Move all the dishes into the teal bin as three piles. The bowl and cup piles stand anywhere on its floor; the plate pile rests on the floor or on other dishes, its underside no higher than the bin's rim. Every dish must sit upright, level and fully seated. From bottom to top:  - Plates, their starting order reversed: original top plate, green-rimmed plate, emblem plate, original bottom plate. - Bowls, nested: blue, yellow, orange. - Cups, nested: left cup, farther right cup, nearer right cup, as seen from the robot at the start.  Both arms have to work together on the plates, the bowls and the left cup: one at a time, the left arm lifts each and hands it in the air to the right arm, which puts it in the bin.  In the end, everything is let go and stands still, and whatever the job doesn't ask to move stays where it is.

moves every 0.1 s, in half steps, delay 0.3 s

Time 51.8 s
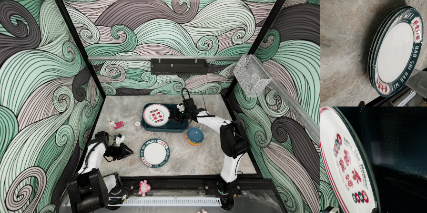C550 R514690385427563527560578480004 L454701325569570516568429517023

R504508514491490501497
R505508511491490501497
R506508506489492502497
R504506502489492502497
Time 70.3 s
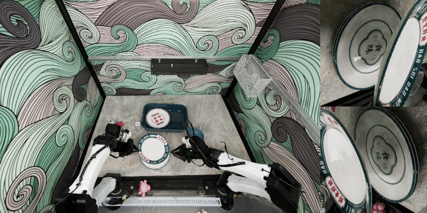C550 R516695322422559523554581476024 L465689324564576513574435517003

R475496498502494513500
R477498498501494509500
R476500496500494507500
R476502496499494506500
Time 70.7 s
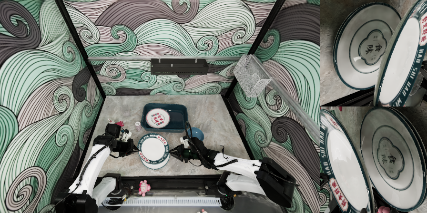C550 R513697324418552524547585477024 L465689324564576513574435517003

R482502495
R487502494
R491502494
R491502494
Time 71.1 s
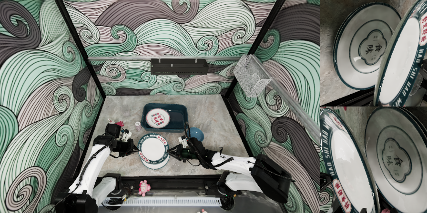C550 R510697325416548524544587478024 L465689324564576513574435517003

R493502493
R493502493
R493502493
R494502494
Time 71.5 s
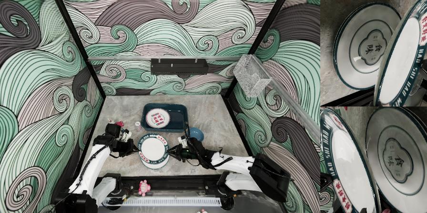C550 R510697325416548524543587478024 L465689324564576513574435517003

R497502495
hold
hold
hold
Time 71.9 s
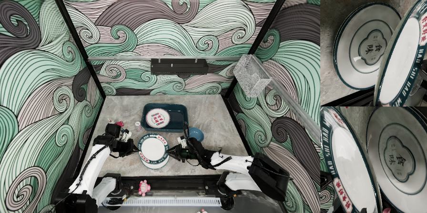C550 R509697324415547523543588479024 L465689324564576513574435517003

hold
hold
R502502499501500497476
R500502500502500499476
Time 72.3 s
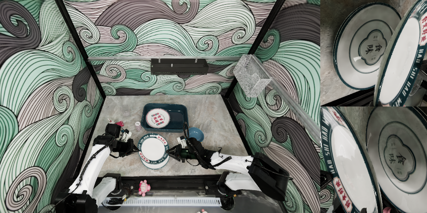C550 R509697324415548522543587478024 L465689324564576513574435517003

R501500502502502499491
hold
hold
hold
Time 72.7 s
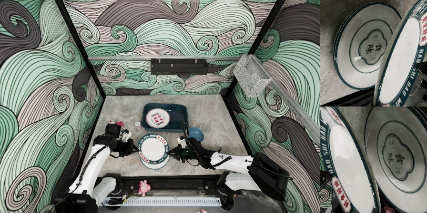C550 R509698323415548521544587479004 L465689324564576513574435517003

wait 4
L501500502500500500521
L501500502500500500521
L500500500500500500516
R496486505504498507498
R492480505505498508498
R492480505507498510498
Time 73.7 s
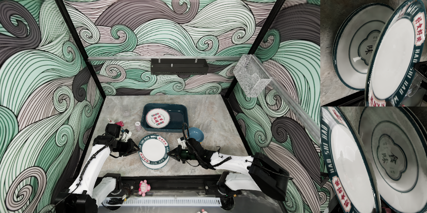C550 R510700323417552521547585476004 L465689325564576513574435516023

R493482504505498508498 L490490495
R493484504505498508498 L480478494
R496488512503498505498 L463494491498500497500
R499492520 L448512491500498493500
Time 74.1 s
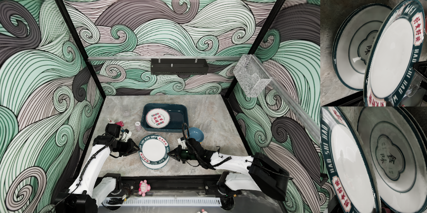C550 R510700323417551522547585476003 L465689325564576513574434516023

R502494537501498497498 L455550486499500491500
R501492552 L470576479498504489500
R498486556504496495498 L485578481498508489500
R499486565503494493498 L490558495505506492500
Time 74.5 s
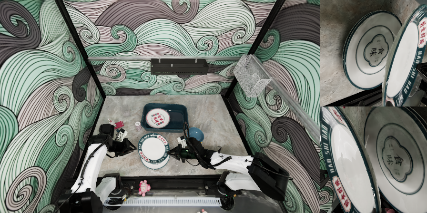C550 R510698325416549522544587477003 L459689325564574517572433519023

R503492570501492490498 L492538503508506495500
R505498573498492489498 L493528504507504496500
R507500572497492488498 L497518502
R507502569497492488498 L499512498
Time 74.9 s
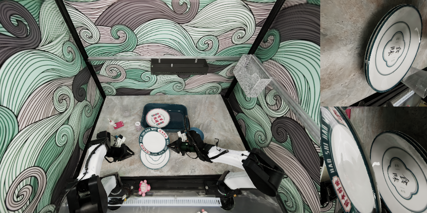C550 R510696336417549525544587478003 L456700322568572515569431520023

R507500569497492488498 L501506497
R508500571495492489498 L501504494
R508502571494492487498 L501504494
R507502569492492488498 L502504492495498496500
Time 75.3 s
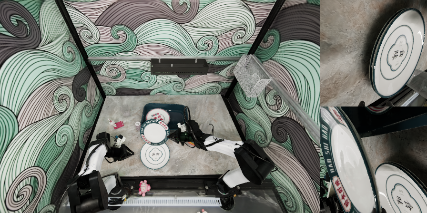C550 R511694351419551527547586479003 L455703324568571516570430516023

R509504568492492488498 L502504492495498496500
R510504567492492488498 L501502494
R512506566490492488498
R509506566490492488498
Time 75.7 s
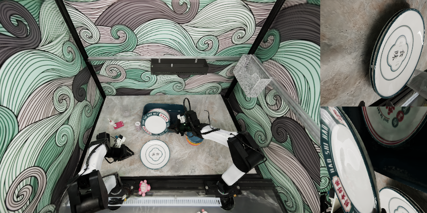C550 R512692366421554528550584480003 L455703324569571516569429516023

R509506561488492489498
R510508551489492490498
R510512529487492492498
R508514519487492492498
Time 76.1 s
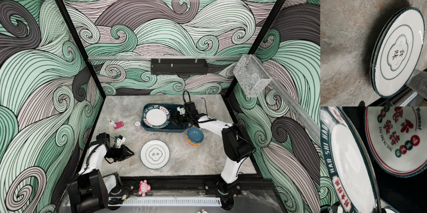C550 R513690379423557529553582480003 L455703323569570516568429517023

R506514513487492494498
R504512514488492496498
R505512511488494496498
R504512507488494496498
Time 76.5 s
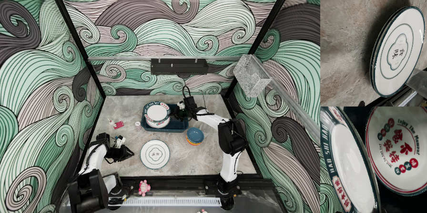C550 R514690390425560529557580481003 L455703323569570516568429517023

R504510502489494498498
R503510498489494498498
R504514495489494498498
R504518495489494498498
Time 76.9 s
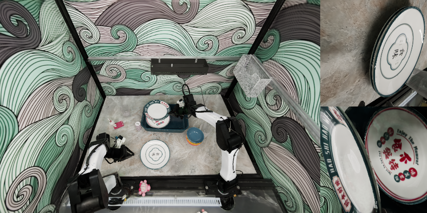C550 R514690394426561528558579481003 L455703323569570516568429517023

R503522498489494498498
R502520496490494499498
R502516492490496499498
R502508489490496499498
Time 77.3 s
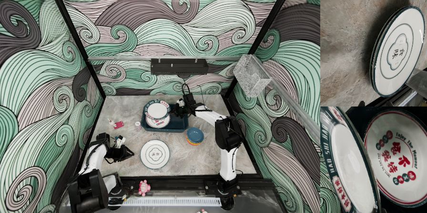C550 R515691396427562528559579481003 L455703323569570516568429517023

R501506487491494501498
R500506488491494501498
R501506487491494501498
R501506490491496501498
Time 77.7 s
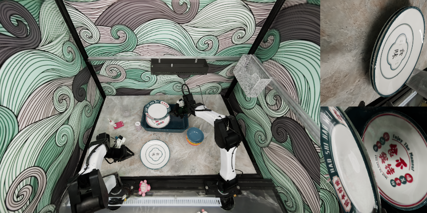C550 R515692396427562528559578480003 L455703323569570516568429517023

R502506492493498500498
R500506493
R499502496
hold
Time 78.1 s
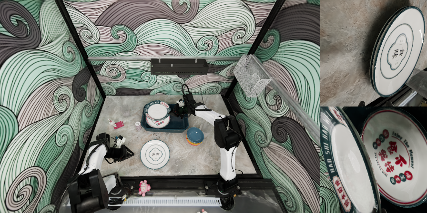C550 R515693395426563525559578479003 L455703323569570516568429517023

hold
hold
hold
R501510504503496501498 L507506500499500506500
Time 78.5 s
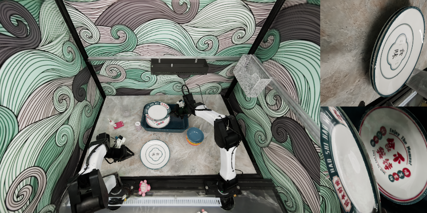C550 R515693395426563524559577478003 L455703323569570516568429517023

R503520508503494501498 L513514498499500510500
R503544508503494501498 L525528498496498519500
R503558508 L530542495493498526500
R502546506 L517538501492494524500
R500548500 L508538509494488523500
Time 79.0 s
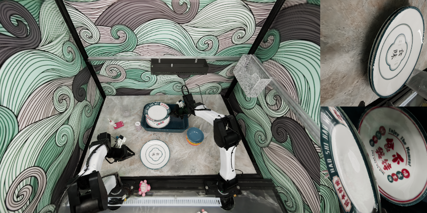C550 R515695395426563522560577479003 L457703323569571515569430516023

R501546497 L504536514496486524500
R502548496 L508536509498488523500
R502546496 L507530510499490520500
R502540496 L503526515502488518500
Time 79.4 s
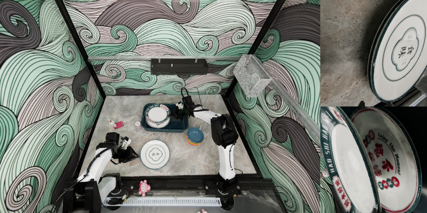C550 R515702396426563522560577480003 L462708321562578510576437517023

R503532498 L503524515503490515500
R502530496 L503524512502490513500
R504526495 L500520512502492511500
R503528493 L502520513501492509500
